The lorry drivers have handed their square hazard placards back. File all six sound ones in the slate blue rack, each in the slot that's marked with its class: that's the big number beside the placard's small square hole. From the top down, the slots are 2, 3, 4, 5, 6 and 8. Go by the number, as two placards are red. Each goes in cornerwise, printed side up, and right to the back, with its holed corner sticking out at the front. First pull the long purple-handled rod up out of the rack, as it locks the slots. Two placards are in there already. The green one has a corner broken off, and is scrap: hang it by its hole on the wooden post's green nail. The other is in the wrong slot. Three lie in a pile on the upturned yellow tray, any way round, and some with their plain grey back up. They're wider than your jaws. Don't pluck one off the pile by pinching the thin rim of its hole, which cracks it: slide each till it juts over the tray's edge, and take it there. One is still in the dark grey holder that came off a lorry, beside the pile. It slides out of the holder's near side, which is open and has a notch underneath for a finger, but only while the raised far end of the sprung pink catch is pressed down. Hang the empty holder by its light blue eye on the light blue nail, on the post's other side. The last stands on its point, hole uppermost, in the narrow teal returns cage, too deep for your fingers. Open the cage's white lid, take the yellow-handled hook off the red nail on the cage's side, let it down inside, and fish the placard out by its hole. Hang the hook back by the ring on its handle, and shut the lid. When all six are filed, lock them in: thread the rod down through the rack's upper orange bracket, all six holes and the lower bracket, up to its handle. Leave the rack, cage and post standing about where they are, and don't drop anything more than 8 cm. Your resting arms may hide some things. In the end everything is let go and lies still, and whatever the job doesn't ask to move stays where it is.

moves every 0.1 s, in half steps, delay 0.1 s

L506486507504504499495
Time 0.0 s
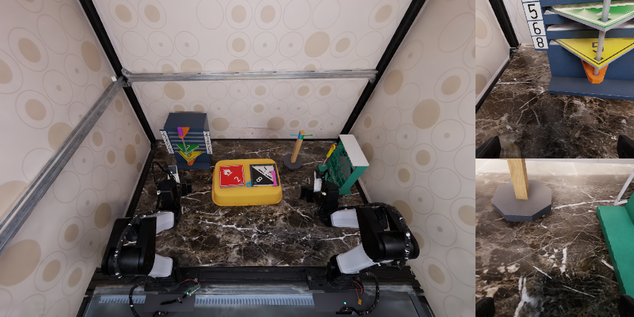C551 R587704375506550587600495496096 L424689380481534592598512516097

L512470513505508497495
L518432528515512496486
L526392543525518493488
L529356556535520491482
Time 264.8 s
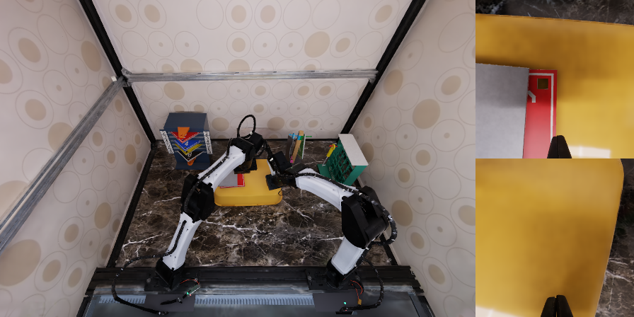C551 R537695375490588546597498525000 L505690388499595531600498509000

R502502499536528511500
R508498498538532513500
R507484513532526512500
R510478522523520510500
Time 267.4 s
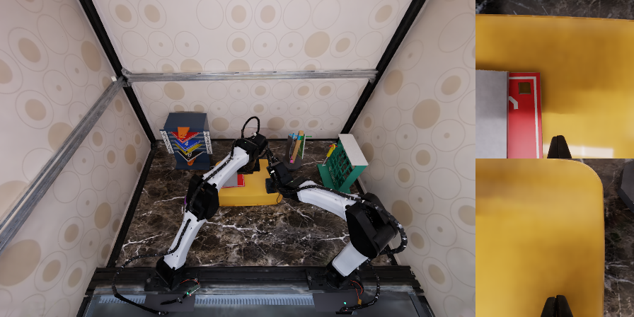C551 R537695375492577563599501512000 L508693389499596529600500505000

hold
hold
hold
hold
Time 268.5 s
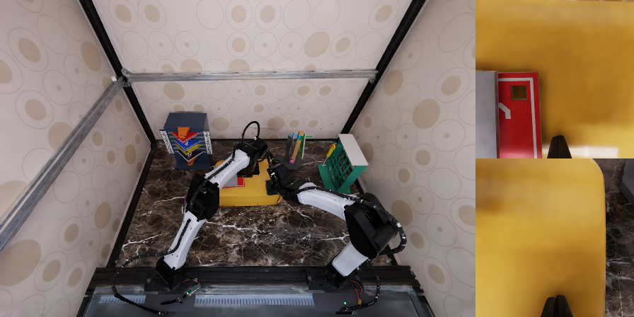C551 R537697374492577564599501512000 L508699388498596528600501505000

R497532505 L500490500
R497528505 L498490499
R495522505 L498490499
R497522503 L498490499
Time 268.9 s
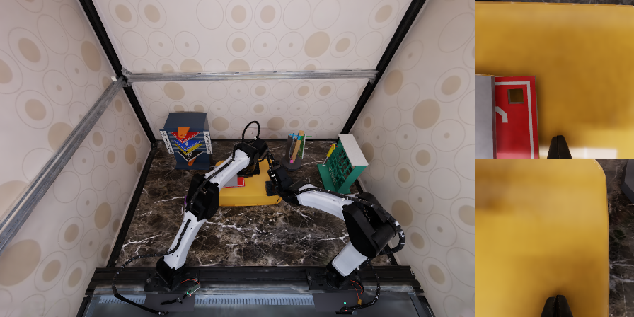C551 R537698374491576565599502512000 L508699389498596529600500505000

R497522503 L498490499
R497522503 L498492499
R498522501495500497500 L498492499
R501520496493500496500 L498492499
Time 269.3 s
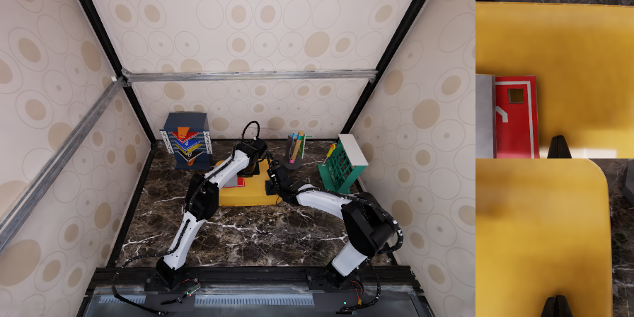C551 R536698376491574567599502512000 L508699389499596529600500505000

R504520491490500494500 L498492499
R503520489490498494500 L500492500
R505520486490498494500 L500492500
R504520484491498496500 L500492500
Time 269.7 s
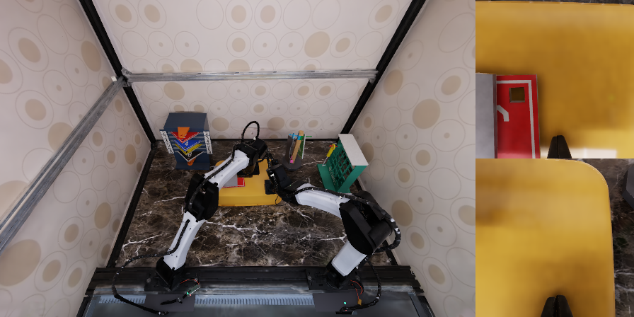C551 R536698377491574567599502511000 L508699388498596529600500505000

R504520484491498496500 L500492500
R504520484491498496500 L492492502
R505518486491498496500 L486494504503500497500
R505516488493498496500 L478498502
R505516488493500496500 L472502505
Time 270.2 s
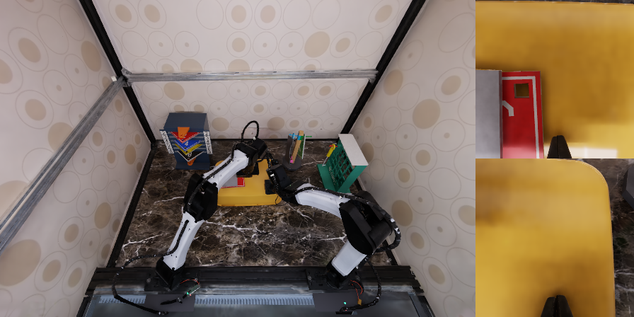C551 R536698377491574567599502511000 L506698387498596529600501504000

R505516488493500496500 L474504511
R505516488493498496500 L476506511
R505516488493498498500 L477506506501502498500
R505516488493498498500 L476506504
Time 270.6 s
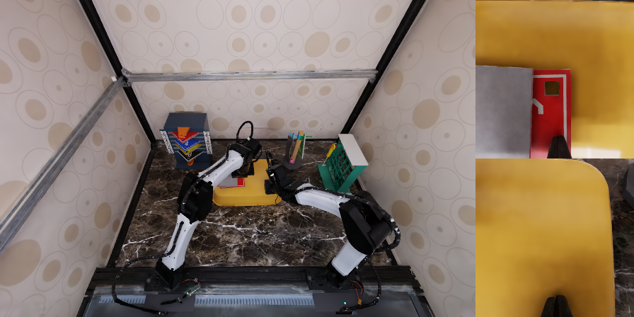C551 R536698377491574567599502511000 L501697387498595530600501505000

R505516486493498498500 L485504506
R505516488493500496500 L496504507
R505516488493500496500 L504506507
R505516488493500496500 L507506504
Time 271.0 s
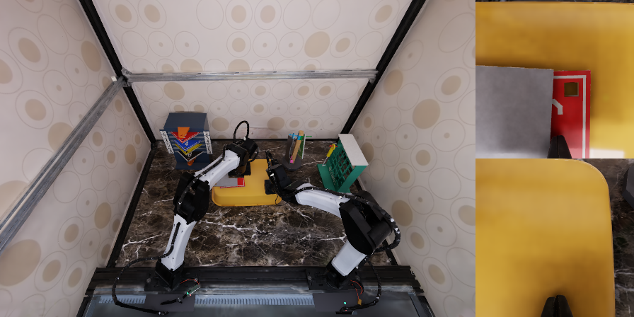C551 R536698377491574566599502511000 L498697387498595530600501504000

R505516488493498498500 L505508503
R505516488493498498500 L505508503
R505518488493498498500 L505508503
R505516488493500498500 L504504501
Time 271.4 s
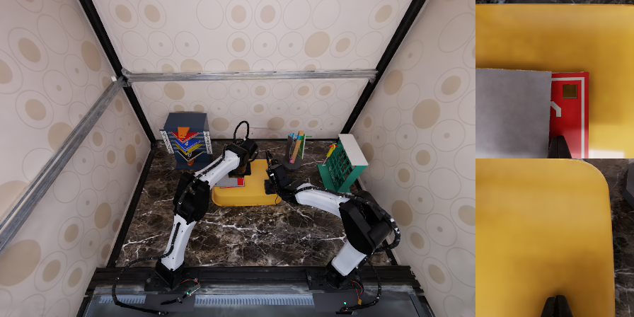C551 R536698377491574566599502511000 L498697388498595531600500504000

R505516488493500498500 L504504501
R505516488493500498500 L502504499
R505516488493500498500 L500504500
R505516488493498498500 L500504500
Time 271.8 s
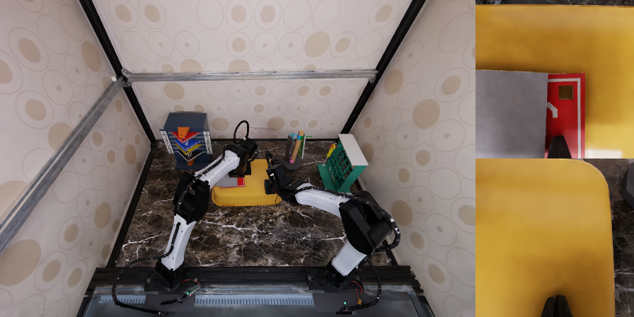C551 R536698377491574566599502511000 L499697388500595531600499504000

R505516488493498498500 L500504500
R505516488495500497500
R505516488495500497500 L500504500
R505516488493500498500 L500504500
R505516488493500498500
R505516488493498498500
R505516488493498498500 L503496497497498503500
R505516486493498498500 L507488496
R505516488493500498500 L526490497
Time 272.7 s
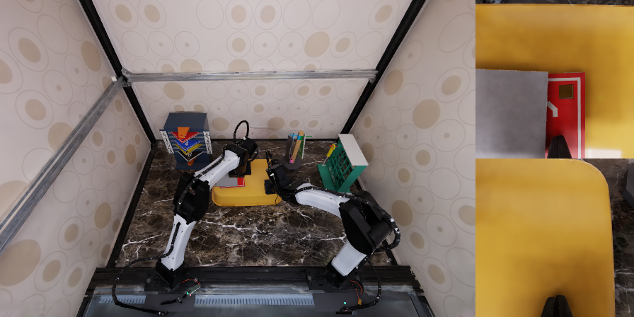C551 R536698377491574566599502511000 L499696388500595531600499504000

R505516488495500497500 L543500497
R505516488495500497500 L548514495495498503500
R505516488493500498500 L551522491495498503500
R507516488493500498500 L535526491497498505500
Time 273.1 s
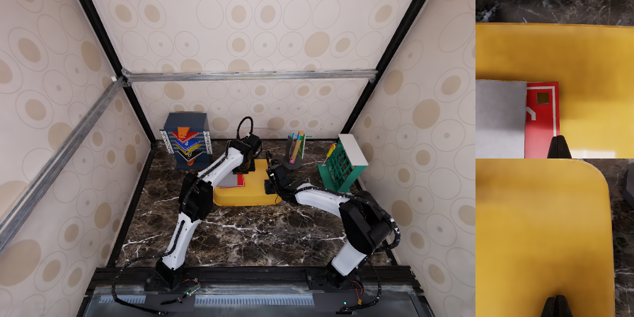C551 R536698377491574566599502511000 L506695390501595531600497504000

R505516488493498498500 L519528493
R505516486493498498500 L499522496
R505516486493498498500 L489520497
R505516488493500498500 L482520496
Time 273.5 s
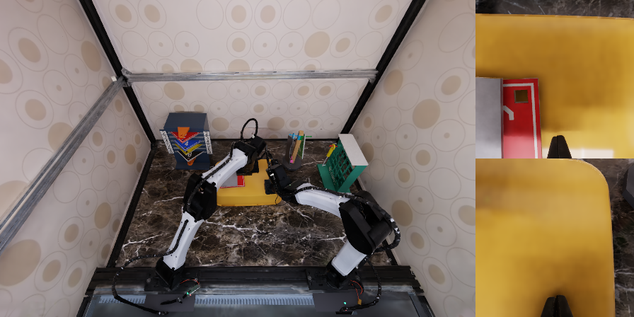C551 R536698377491574566599502511000 L508697389501595530600498504000

R505516488495500497500 L479512497
R505516488495500497500 L477496500
R505516488493500498500 L469498500
R507518488493500498500 L463498500
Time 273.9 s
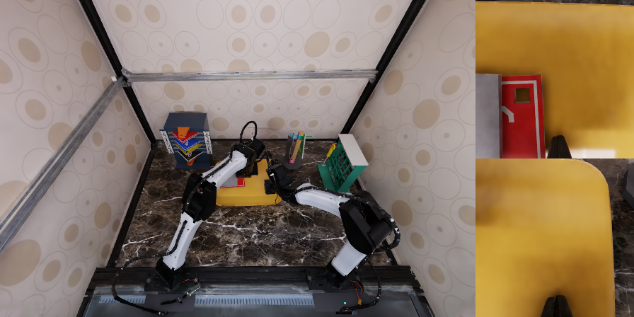C551 R536698377491574566599502511000 L506699388501595530600498504000

R505516488493498498500 L462498498
R505516488495498497500 L462498496
R505516488495500497500 L461498494
R505516488495500497500 L469498494
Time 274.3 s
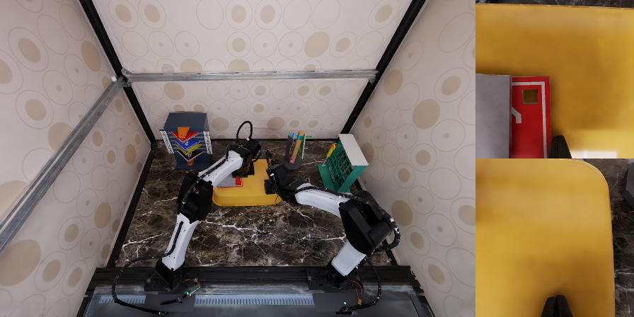C551 R536698377491574566599502511000 L502699389501595531600498505000

R505516488493500498500 L478498495
R507516488493500498500 L486498495
R505516488493498498500 L488498495
R505516486495498497500 L488498495
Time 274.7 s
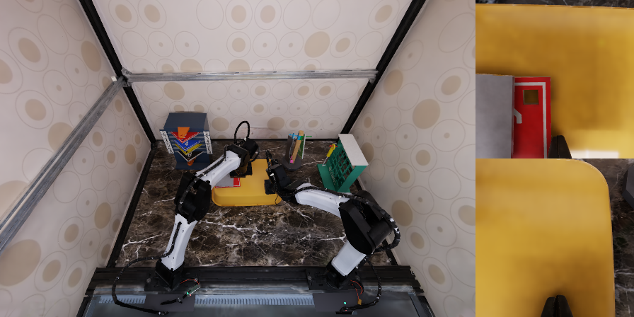C551 R536698377491574566599502511000 L500699389501595531600498504000

R505516488495500497500 L488498495
R505516488493500498500 L488498495
R507516488493500498500 L490498494
R507516488493500498500 L493498496
R505516486495498497500 L495498497
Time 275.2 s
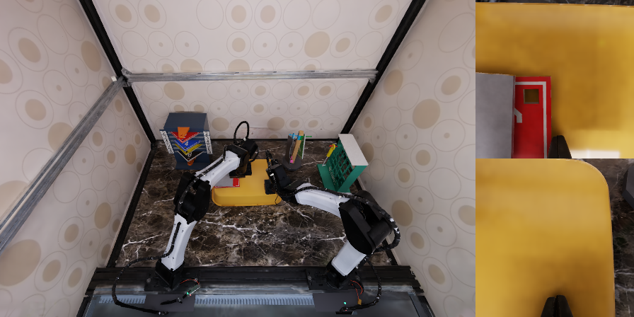C551 R536698377491574566599502511000 L500699388500595531600498504000

R505516488495498497500 L495498497
R505516486493500498500 L496498499
R505516486493500498500
R505516486493500498500
R507516488495500497500
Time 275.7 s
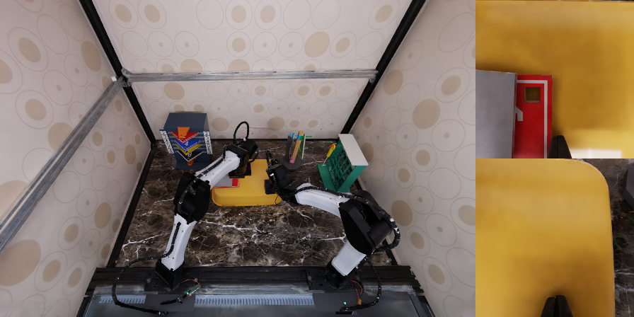C551 R536698377491574566599502511000 L499699388499595530600500504000

R507516488495500497500
R507516488493500498500
R507516488493498498500 L508488498498500501500
R505516486493498498500 L515478494494500502500
R505516486493498498500 L522446498499500496500
R505516486493500498500 L531428506504500491500
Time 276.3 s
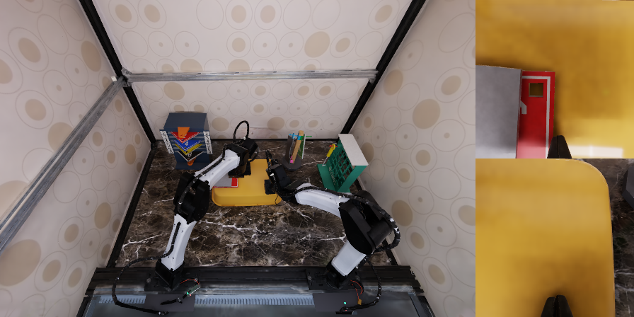C551 R536698377491574566599502511000 L499693388499595530600500505000

R505516486493500498500 L512446499505498478514
R505516488493500498500 L496464491508496467509
R507516488495500497500 L479474475507494457514
R507516488495498497500 L473454484514492445507
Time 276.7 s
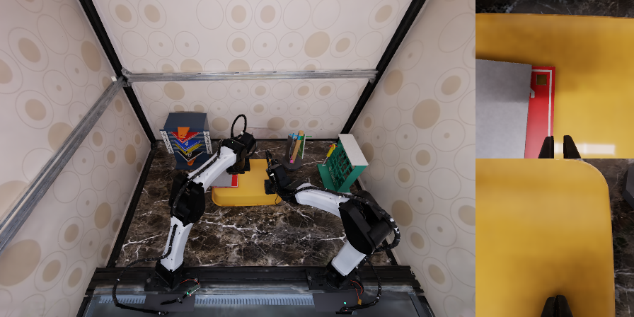C551 R536698377491574566599502511000 L494688383504595530600494506012

R505516486493498498500 L481440497521492437514
R505516486493500498500 L490442501522494436509
R505516486493500498500 L496454501521496437514
R505516488493500498500 L498462501521498437509
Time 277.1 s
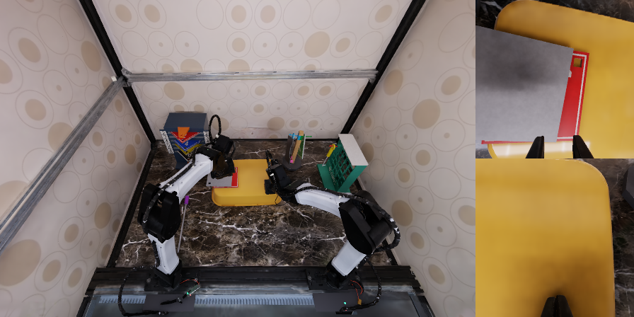C551 R536698377491574566599502511000 L483682379523590538595471513030

R507516488493500498500 L499464502520498435507
R507516488495500497500 L499460504522498434500
R505516486493498498500 L502456508524500434500
R505516486493498498500 L504454507526500433500
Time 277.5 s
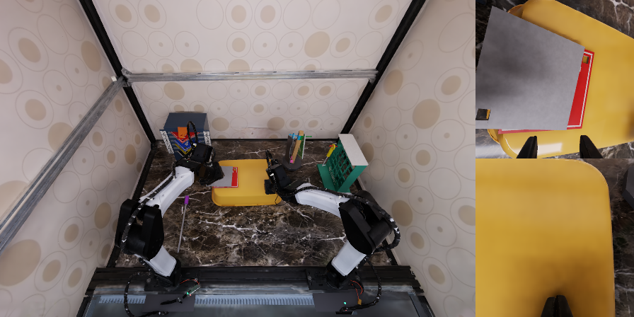C551 R536698377491574566599502511000 L475682375541580544583448518037

R505516486493500498500 L504454507526502433500
R505516486493500498500 L502454506528502435500
R507516486493500498500 L502452508530502434500
R507516488495500497500 L500450506531502436500
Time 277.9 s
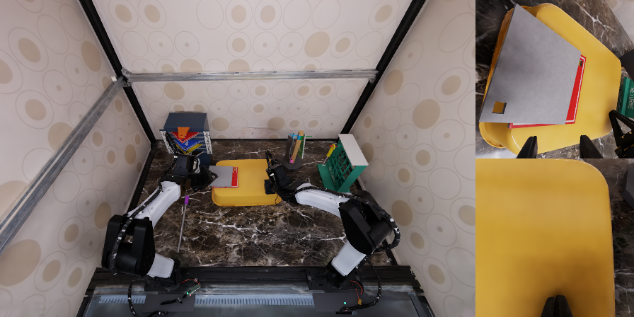C551 R536698377491574566599502511000 L469683372555564553565427520037

R507516488493500498500 L500448506533504436500
R505516486493498498500 L496444507533504437500
R505516486493498498500 L495446503534506439500
R505516486493498498500 L492446500537506443500
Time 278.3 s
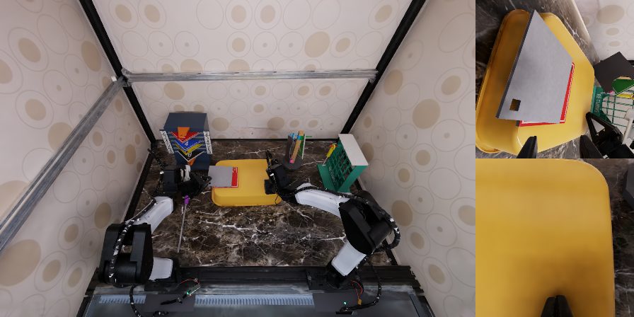C551 R536698377491574566599502511000 L463684371565545561542412520037

R505516486493500498500 L491450496538508447500
R505516486493500498500 L488456493539510450500
R505516486493500498500 L487476491534512458500
R507516488493500498500 L486490485534512466500
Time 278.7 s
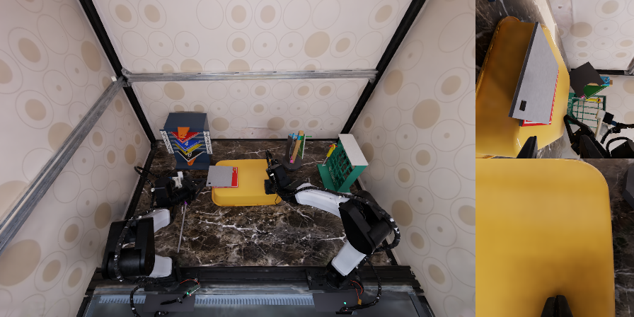C551 R536698377491574566599502511000 L457687369569524569519403514037

R507516488495500497500 L487512483531512475500
R507516488493498498500 L489530482526510483500
R505516486493498498500 L511518503522512488500
R505516486493500498500 L531500525521512492500
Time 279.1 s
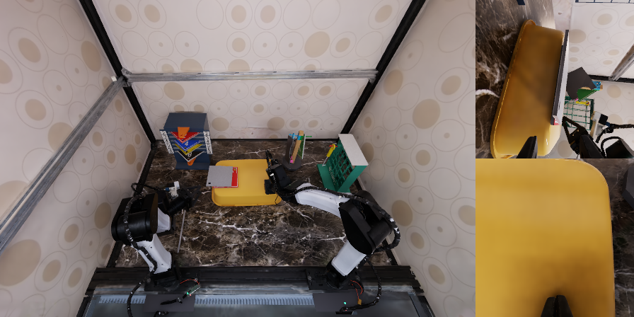C551 R536698377491574566599502511000 L453699367569517571507402516037

R505516488493500498500 L539474531524514498500
R505516488493500498500 L539470531523512500500
R507516488493498498500 L525476518516510500500
R505516488495498497500 L519486509512508499500
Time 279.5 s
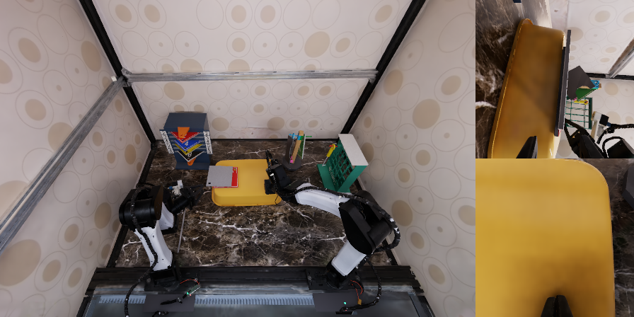C551 R536698377491574566599502511000 L457697371571512570507401510037

R505516486493498498500 L514490507510508497500
R505516486493500498500 L514490507510508497500
R505516486493500498500 L516488504510508499500
R505516486493500498500 L516486504510508499500
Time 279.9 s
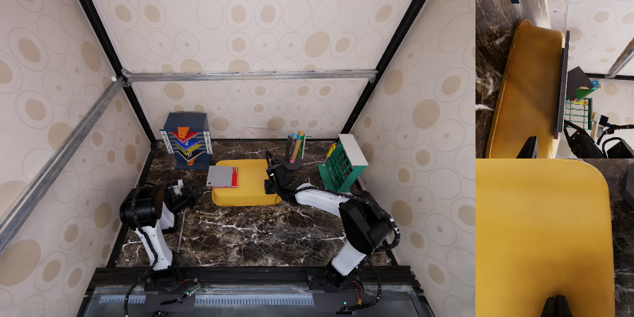C551 R536698377491574566599502511000 L457697372571512570507401510037

R507516488493500498500 L513488503508508500500
R507516488493500498500 L510492499506506498500
R507516488495498497500 L506496498504506499500
R505516486495498497500 L505498497
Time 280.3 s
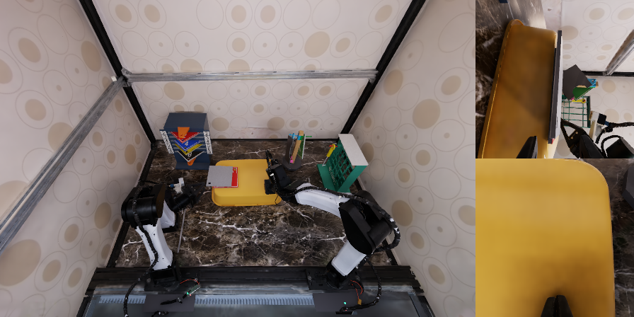C551 R536698377491574566599502511000 L458696372572509569507400506037

R505516486493500498500 L503498497
R505516486493500498500
R507516488493500498500
R507516488493500498500
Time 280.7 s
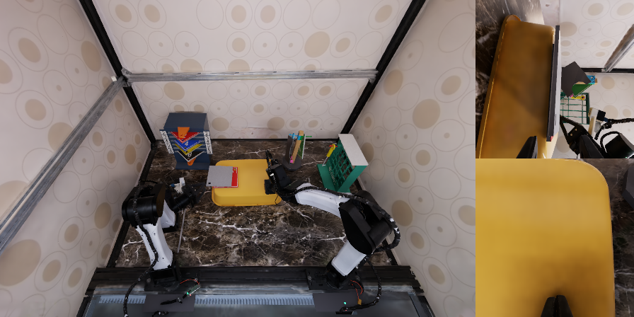C551 R536698377491574566599502511000 L458696372573508568507400505037

R507516488493498498500
R505516486495498497500 L507502511
R505516486493498498500 L513504519
R505516486493500498500 L521506525
R505516486493500498500 L520512530
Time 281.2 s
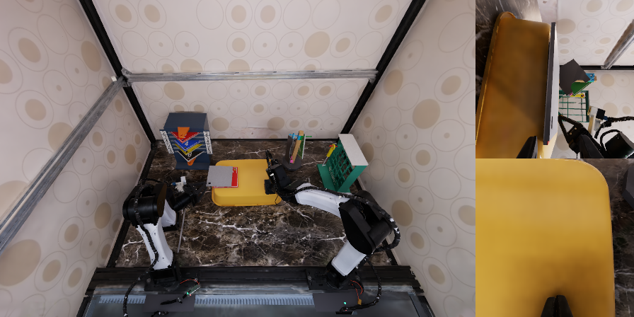C551 R536698377491574566599502511000 L461695373575507565507400503037

R505516488493500498500 L518514528496496499489
R507516488495500497500 L518516530496496499489
R507516488493500498500 L508516523496494499494
R505516486493498498500 L502512514496492501500
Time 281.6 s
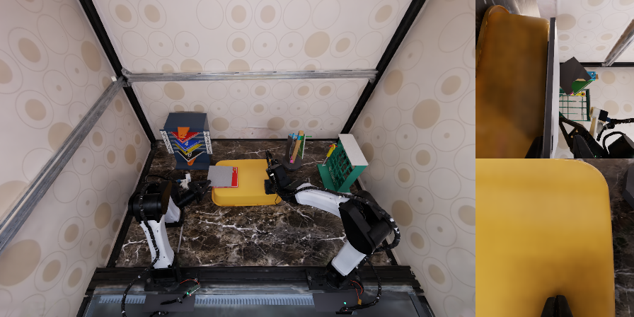C551 R536698377491574566599502511000 L465696377577507564507400503027

R505516486493498498500 L494508508496492501500
R505516486493498498500 L493506506496492501500
R505516486493500498500 L493506506496494501500
R505516486493500498500 L495506505496494501500
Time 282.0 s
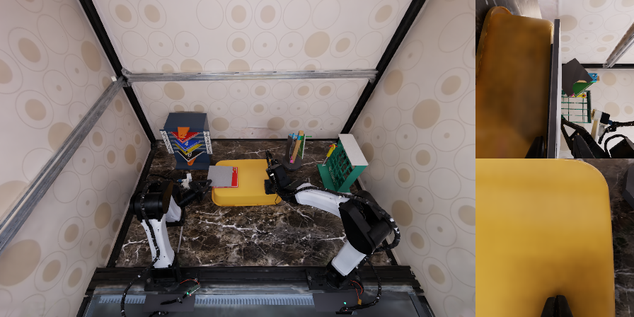C551 R536698377491574566599502511000 L465697378576508565507400504027

R505516486493500498500 L497506503
R507516488493500498500 L496504501
R507516488493500498500
R507516488493498498500
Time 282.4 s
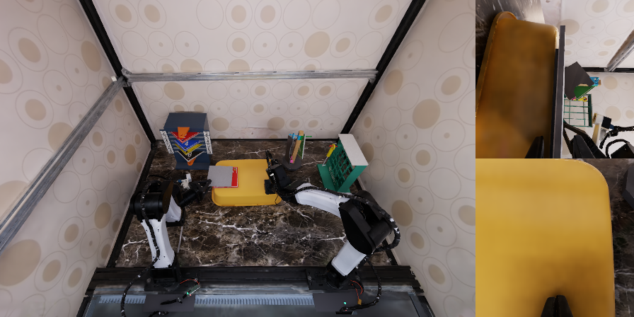C551 R536698377491574566599502511000 L465698378574509566507400506027

R505516486493498498500
R505516486493500498500
R505516486493500498500
R505516486493500498500 L504498499502500499489
R507516488493500498500 L508496498502500499489
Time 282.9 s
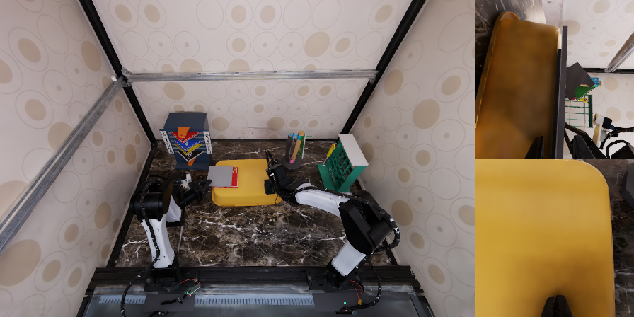C551 R536698377491574566599502511000 L465698378574509566507400506021

R507516488495500497500 L508496500502500499488
R505516488495498497500 L506496498502500499493
R505516486493498498500 L502496499
R507516486493500498500
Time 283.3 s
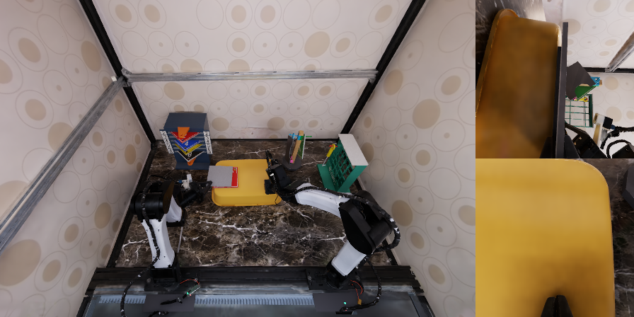C551 R536698377491574566599502511000 L465698378574509566507400506009

R505516486493500498500
R505516486493500498500
R505516488495498497500 L500470500500500500491
R507516488493500498500 L501444498498502499491
R507516488493500498500 L488424493510500514495
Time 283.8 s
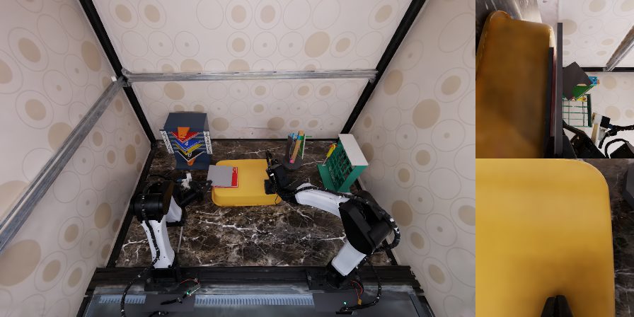C551 R536698377491574566599502511000 L465693378574507567507400503005

R505516486493500498500 L475420490524498529500
R505516486493498498500 L453434488547494552500
R505516486493498498500 L435454488562490569496
R507516486493500498500 L430476485567490580496
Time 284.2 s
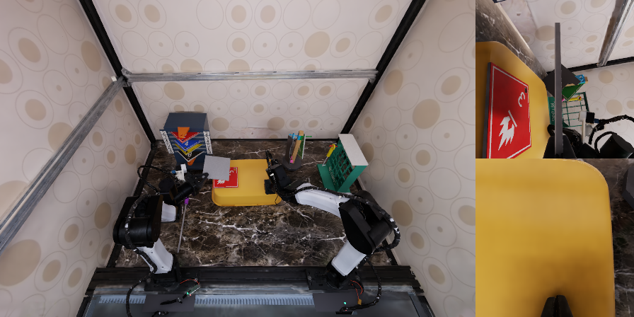C551 R536698377491574566599502511000 L460677377570505571526405481005

R505516486493500498500 L433484482568492585496
R505516486493498498500 L441486478570494591496
R505516486493498498500 L446486477571494595496
R507516486493498498500 L452492475569494598496
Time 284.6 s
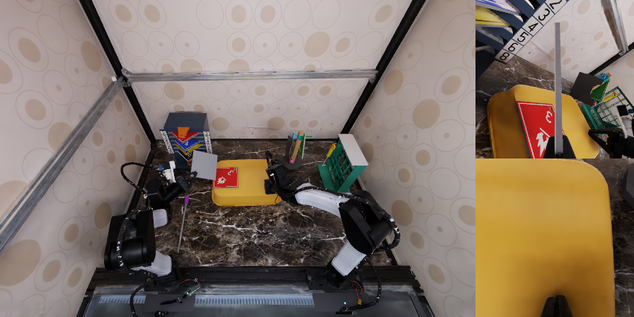C551 R536698377491574566599502511000 L449673375561507579563436457005

R507516486493500498500 L455494477570494599496
R505516486493500498500 L455500479568492600496
R505516486493500498500 L454500481568490602496
R507516486493498498500 L456502483567490604496
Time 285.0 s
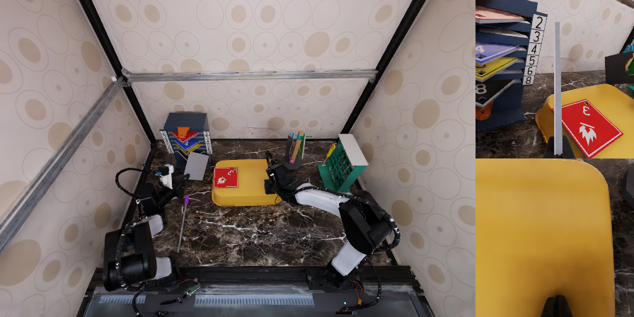C551 R536698377491574566599502511000 L442672371554508584584488447005

R507516488493500496500 L457500485567488604496
R505516486493498498500 L461500485565488607496
R505516486493500498500 L464500489566486609496
R505516486493500498500 L467502492565486611496
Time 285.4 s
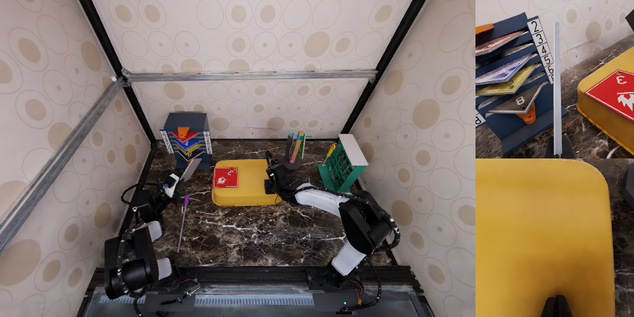C551 R536698377491574566599502511000 L436675368546508588578543455005

R507516486493500498500 L469502494563484614496
R507516488493500498500 L472506497559482615496
R507516488493498498500 L477512498557480615496
R507516486493498496500 L481516499553480608496
